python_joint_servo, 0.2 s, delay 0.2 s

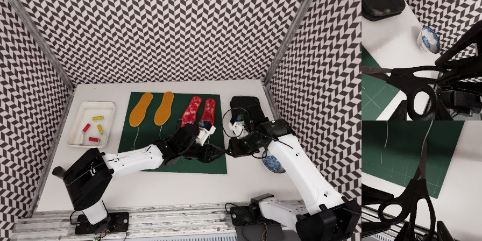R joints 14 67 63 -72 -14 5, 207 -210 168, 15 28 -95, 19 -95 -25, 29. L joints -58 101 64 6 25 -39, 207 -153 156, 5 -88 -47, -57 -41 71, 33. Camera -94 8 877, 54 -3 -84, -5 -100 1
right.servo_j([0.248, 1.166, 1.103, -1.265, -0.242, 0.095])
right.gripper.move(0.029)
left.servo_j([-1.010, 1.765, 1.120, 0.102, 0.444, -0.672])
left.gripper.move(0.033)

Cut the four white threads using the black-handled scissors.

right.servo_j([0.248, 1.155, 1.109, -1.237, -0.244, 0.105])
right.gripper.move(0.000)
left.servo_j([-1.011, 1.762, 1.147, 0.069, 0.405, -0.716])
left.gripper.move(0.000)
